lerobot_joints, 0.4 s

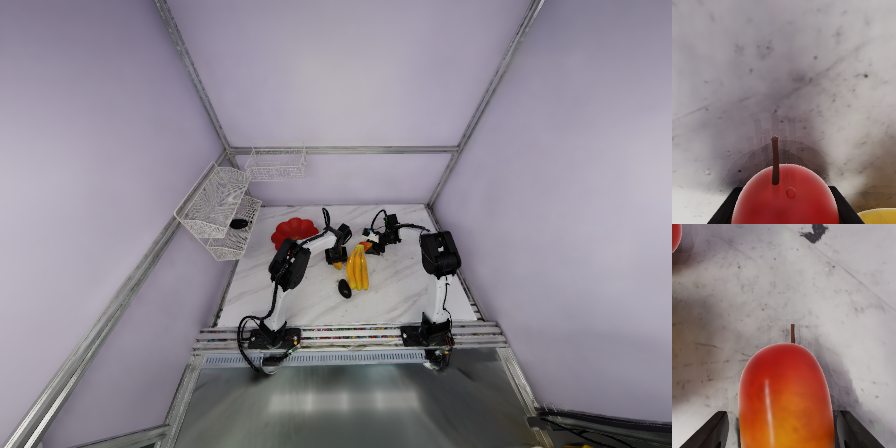R joints 10 121 79 -30 -38 -60, 413 -116 22, 13 65 -75, 98 -21 -2, 66. L joints -37 121 89 -54 3 -42, 328 47 17, 3 -9 -100, 10 -99 10, 46. Camera -135 64 872, 64 -1 -77, -2 -100 0
{"right_j1.pos": 10.1, "right_j2.pos": 120.6, "right_j3.pos": 79.0, "right_j4.pos": -29.8, "right_j5.pos": -37.9, "right_j6.pos": -60.2, "right_grip.pos": 70, "left_j1.pos": -37.1, "left_j2.pos": 120.8, "left_j3.pos": 89.3, "left_j4.pos": -53.6, "left_j5.pos": 3.1, "left_j6.pos": -42.5, "left_grip.pos": 49}

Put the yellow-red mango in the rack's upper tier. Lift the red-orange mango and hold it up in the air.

{"right_j1.pos": 10.1, "right_j2.pos": 120.6, "right_j3.pos": 79.0, "right_j4.pos": -29.8, "right_j5.pos": -37.9, "right_j6.pos": -60.2, "right_grip.pos": 0, "left_j1.pos": -37.1, "left_j2.pos": 120.2, "left_j3.pos": 88.8, "left_j4.pos": -53.4, "left_j5.pos": 3.1, "left_j6.pos": -42.5, "left_grip.pos": 0}
